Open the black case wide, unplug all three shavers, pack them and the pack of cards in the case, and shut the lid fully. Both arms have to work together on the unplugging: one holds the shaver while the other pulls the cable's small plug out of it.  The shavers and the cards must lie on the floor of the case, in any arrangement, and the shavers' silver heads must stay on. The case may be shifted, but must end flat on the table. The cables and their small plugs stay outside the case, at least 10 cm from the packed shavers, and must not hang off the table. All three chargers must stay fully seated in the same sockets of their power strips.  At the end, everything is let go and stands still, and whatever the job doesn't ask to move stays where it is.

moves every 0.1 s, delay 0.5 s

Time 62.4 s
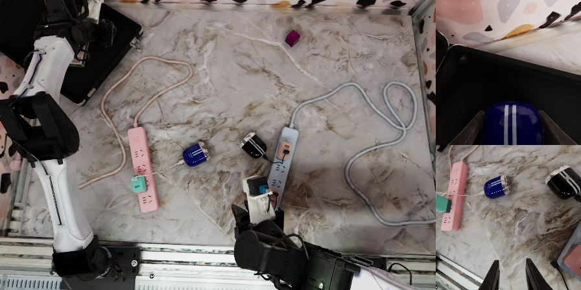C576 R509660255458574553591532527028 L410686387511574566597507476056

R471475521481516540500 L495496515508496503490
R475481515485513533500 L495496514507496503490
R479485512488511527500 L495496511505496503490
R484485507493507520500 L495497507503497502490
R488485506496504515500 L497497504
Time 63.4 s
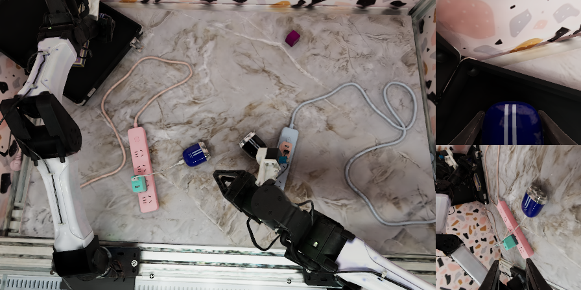C576 R499655270433553551542585467028 L408686392508569572598509480056

R497494501501500503500 L501498499
R499497500 L501498499
L501498499
L501498499
hold
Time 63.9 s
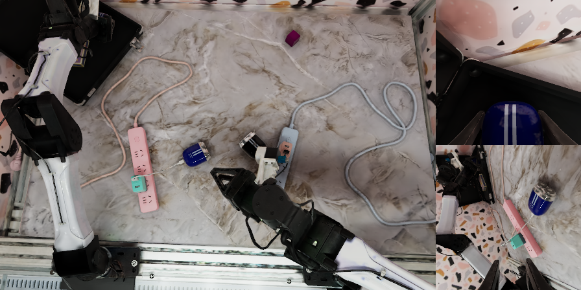C576 R498652271431550552536587466028 L408686392506569572598510481056

L501498499
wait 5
L500499499500500500514
L500499499500500500513
L500499500500500500510
L500494502
L500492503
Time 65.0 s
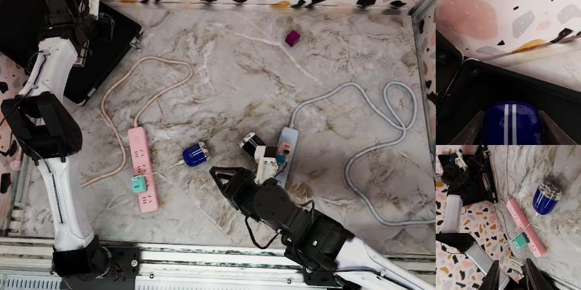C576 R497651271430548552534588466028 L408686392506569572598510482056

L500492503
L500492503
L500493503
L500472503504500501500
L499451503506500501500
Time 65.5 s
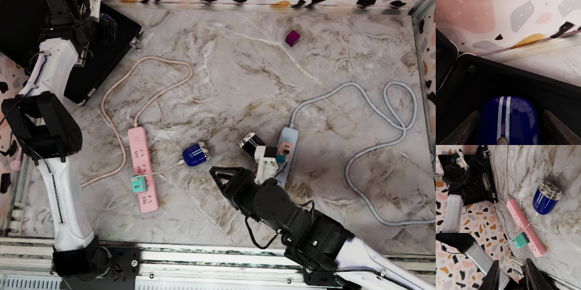C576 R497651271430548552535588466028 L408687391507570571598510481068

L500438501506500501500
L500427499507501501500
L506439491504504501500
L512460481499508500500
L523483464493513500500
L533502451488518499500
L544510437486522499509
L552505432487525500509
L556502428488526500505
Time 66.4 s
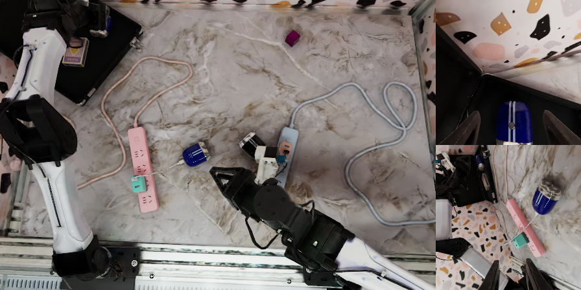C576 R497651271430548552535588466028 L408668391507565575597512481068

L557498428489526500500
L556501427488525500500
L554506425487524500500
L553510423486523501500
L553512421485523501500
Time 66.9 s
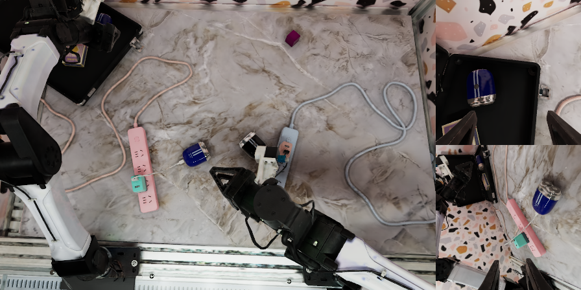C576 R497651271430548552535588466028 L421667370521576561591508460077

L553511421485522501500
L552509421485521501500
L551510420485520501500
L550510419485519502500
L548511421486516502500
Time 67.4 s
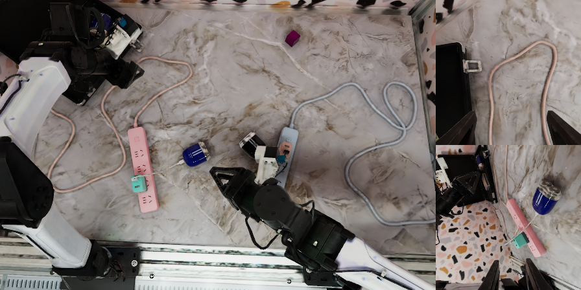C576 R497651271430548552535588466028 L441666342534584542575502434077

L545512424487513502500
L537514435489507502500
L530516445491501502500
L517519463493497503500
L509520477494495503500
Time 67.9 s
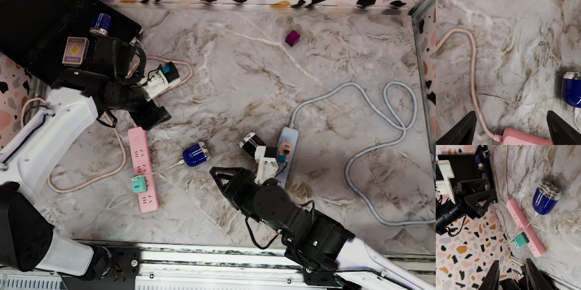C576 R497651271430548552535588466028 L463667313539590519554495416077

L501516491496494502500
L498512496497495502500
L497510496497496502500
L496509495497497501500
L496509494496498501500
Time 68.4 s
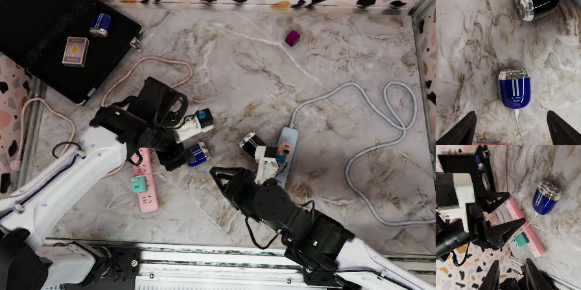C576 R497651271430548552535588466028 L478671290538592506542488410077

L496509493496499501500
L497507494496499501500
L498506495497499501500
L498505496
L498504497
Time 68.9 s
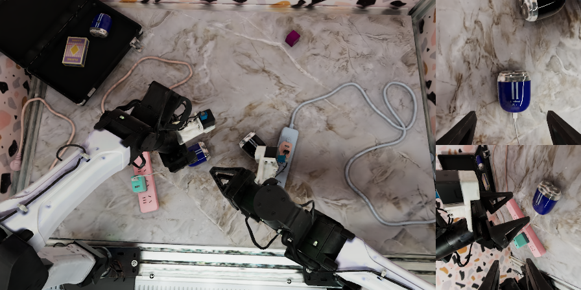C576 R497651271430548552535588466028 L478672290537592508546489412077

L499502498
L500502499
hold
hold
L503510499
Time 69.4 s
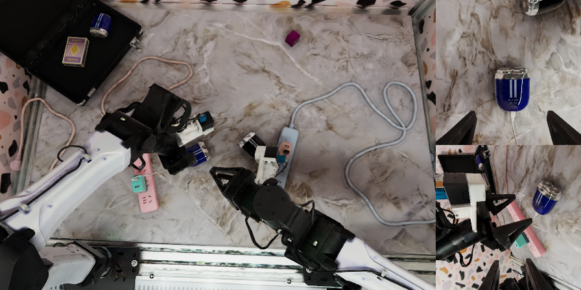C576 R497651271430548552535588466028 L478674289536593506547487413077

L506519499
L508528499
L511532501
L511528505503500499500
L511524508504499498500
L509514510505499498500
L507507509505499498500
L505501509505500498500
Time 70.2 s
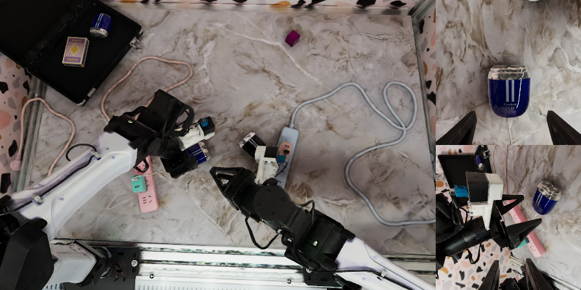C576 R497651271430548552535588466028 L478681286535594502548485413077

L503500507504500499500
L502500505
L501500504
L501500503
L501500503
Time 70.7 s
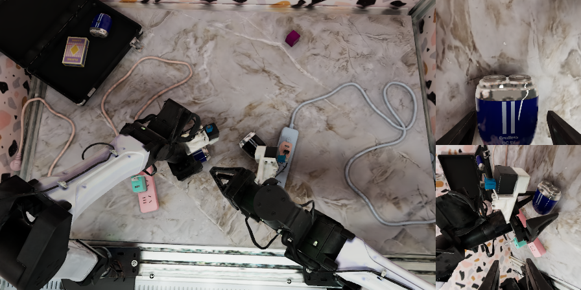C576 R497651271430548552535588466028 L480689286535594503548485413077

hold
hold
L500500501500500500462
L500500500500500500462
L500500500500500500480
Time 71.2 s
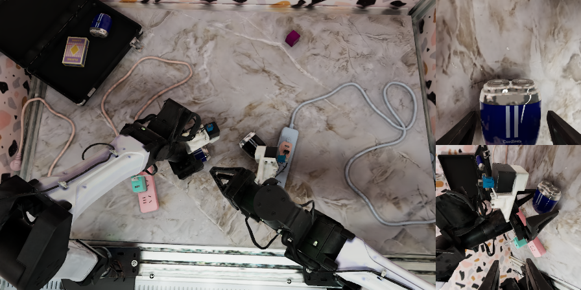C576 R497651271430548552535588466028 L481689287536593505548486413077

L500500500500500500484
L500500500500500500484
L500500500500500500484
hold
hold
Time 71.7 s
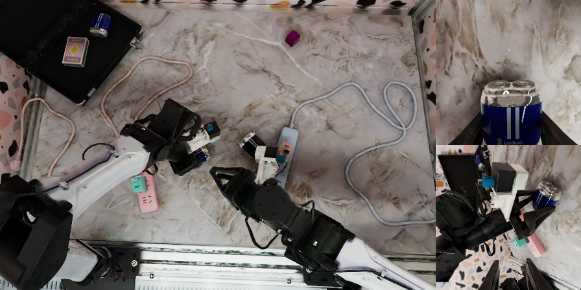C576 R497651271430548552535588466028 L481689288536593506548487413056

L500497503496495499490
L501494505492489498490
L501490509486481497490
L502486511481475495490
L501483513478471492490
L501481511478469490490
L500481507477469488490
L501482505477469487490
L500480504479469485490
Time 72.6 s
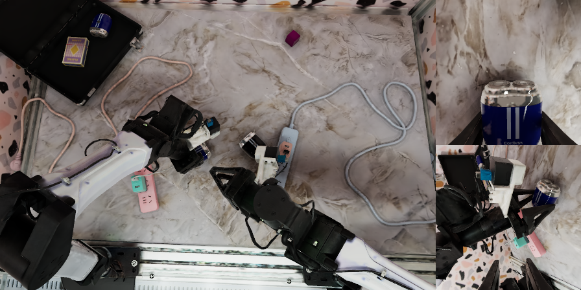C576 R497651271430548552535588466028 L481688289535593503556481419056

L500476505481468483490
L500476505482468482490
L499476503483468481490
L499473504486468479490
L499470506489468478490
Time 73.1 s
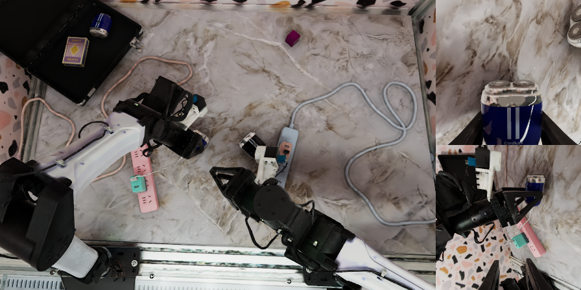C576 R497651271430548552535588466028 L480684294544590496578460452057

R497502502 L498468507492468477490
R494504504 L498469509493468477490
R483511511 L498469509495468476490
R473517518 L497469511496467476490
R465518524 L496469511498468476490
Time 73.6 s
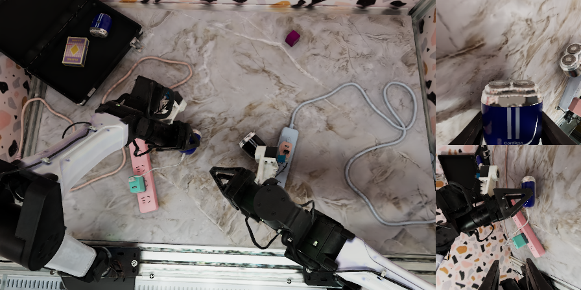C576 R497651271430548552535588466028 L477683294558582497582442497057

R460509527502499504500 L496468513500469476490
R462500525504499506500 L497468514503474479490
R467498522504499506500 L499469515505479482490
R476496515503499505500 L500472516506486487490
R483495510502499504500 L500477516506491491490
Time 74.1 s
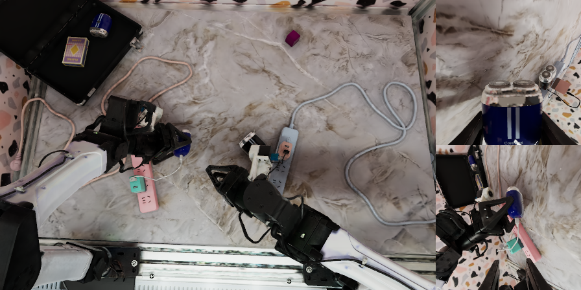C576 R494659273432552551538585464028 L473680292570570514562431537057

R489493506502499504500 L500480514506495494490
R491494505502499503500 L499483511506497496490
R492496504 L499485509506498497490
R493497504 L499486508506498497490
R493498504 L499486508506499498490
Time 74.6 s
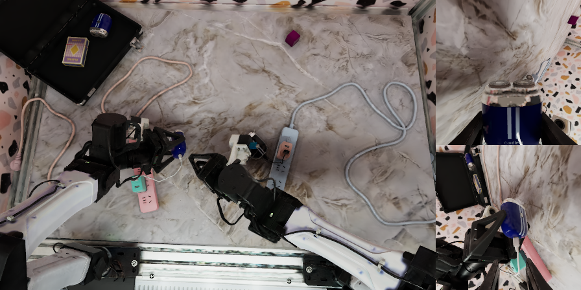C576 R484663281431551552537586465028 L472677292574559531536425555057

R495498503 L499486508506499498490
R496498502 L499487507506499498490
R498499500 L500488506505500498490
L500493504503500499490
L501497501
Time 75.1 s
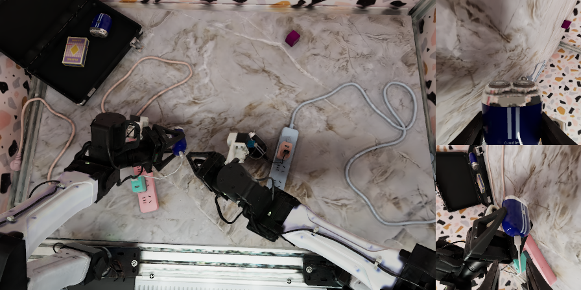C576 R483662282430549552536587466028 L472676293575557533533424556057

hold
hold
R495505503
R489509507
R485511510
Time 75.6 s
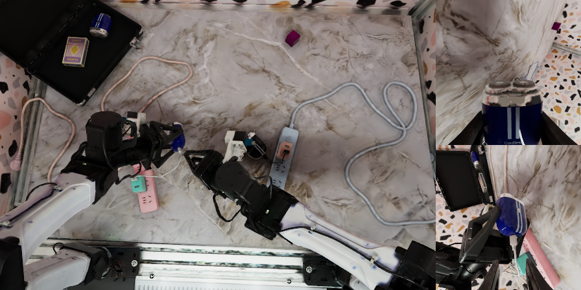C576 R482662282429548552535588467028 L471673295575554537531421553057

R483510511
R488505508
R491501506
R496499503
R498498501
hold
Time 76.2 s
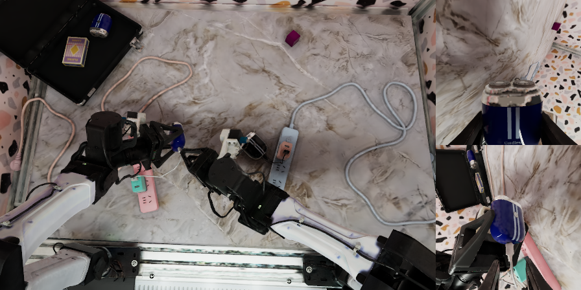C576 R478665284430549552536587466028 L471673295575554537531421553057

hold
hold
hold
hold
hold
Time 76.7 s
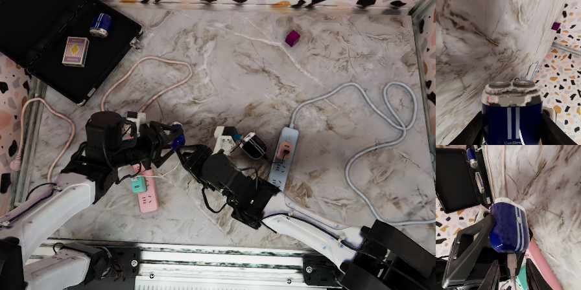C576 R476666286429548552535588467028 L471673295575554537531421553057

R500500500500500500472
R500500500500500500472
R500500500500500500489
R500500500500500500493
R500500500500500500493
R500500500500500500493
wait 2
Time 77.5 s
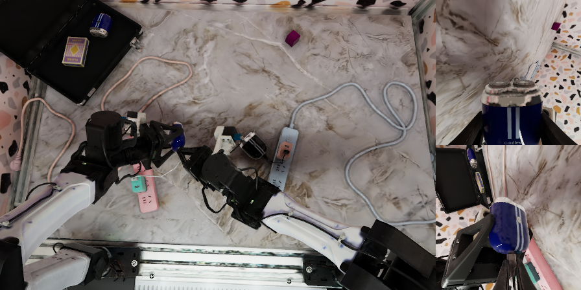C576 R476666286429548552535588467009 L472673295575554537531421553057

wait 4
R500496499 L498502504
R500492497500500501493 L496504508
R501489495501500502493 L495507512
R502487493 L493509516
R502486491 L489512518
R502486488 L486514521501498503490
R502486485 L482517523502496504490
R501486482499498502493 L478520527502494505490
R500489479499497502493 L475521527502492507490
R499492477498496501493 L473522529502490509490
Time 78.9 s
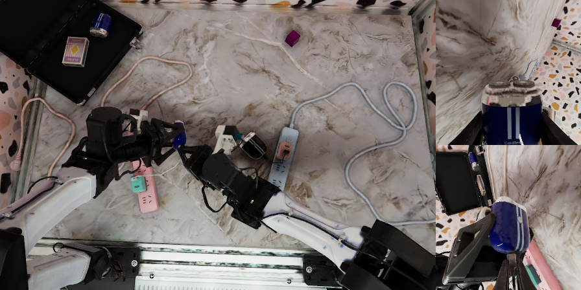C576 R476666287431548554535588467009 L473672296579552534530421553057

R501497483498497501493 L480517520502493507490
R504505490497499499493 L492512509502497505490
R505506492497500499493 L496511503501499504490
R504504493 L497511502501499504490
R504504493 L497511502500499503490
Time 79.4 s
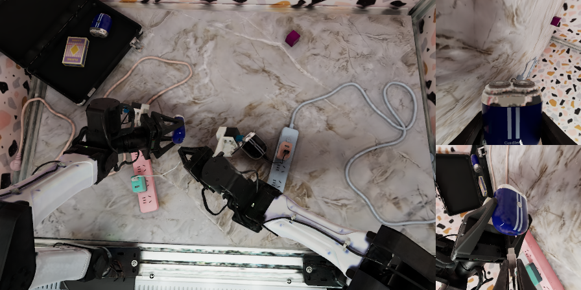C576 R476664285431547555534588468009 L470674302580550533528420553057

R504503493 L497511502500499503490
R504503493 L497510501
R503502494 L498507500
R502499496 L499503500
R501497498 L500502499
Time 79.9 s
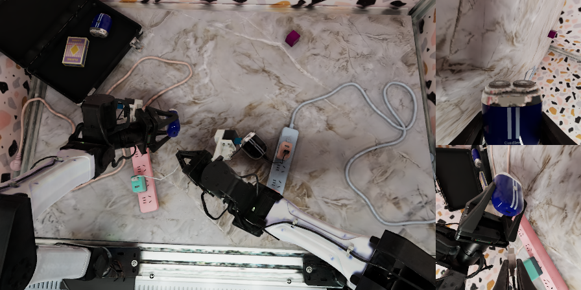C576 R476663284430546554534588468009 L468675305577552536529420553057

R500497499 L500502498
L500502498
L500502498
L500502498
L500502498
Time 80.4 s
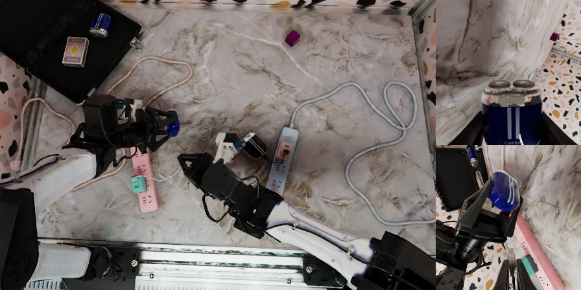C576 R476665282430548553535588466009 L467677306576554537530421553057

L500501498
L500501498
L500501498
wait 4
L497495507500500502490
L493490514500501503490
R498509501 L479480534502501510490
